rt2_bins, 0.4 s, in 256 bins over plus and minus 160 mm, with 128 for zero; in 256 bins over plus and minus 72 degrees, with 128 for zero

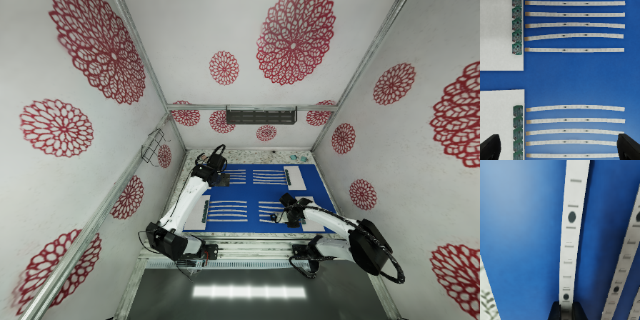R 151 -202 23, 1 0 -100, 100 0 1, 8. L 304 207 233, 43 0 -90, 0 -100 0, 92. Camera -94 83 881, 65 0 -76, 0 -100 0

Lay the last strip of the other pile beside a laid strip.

0 128 128 129 127 128 127 193 128 128 128 128 128 128 0
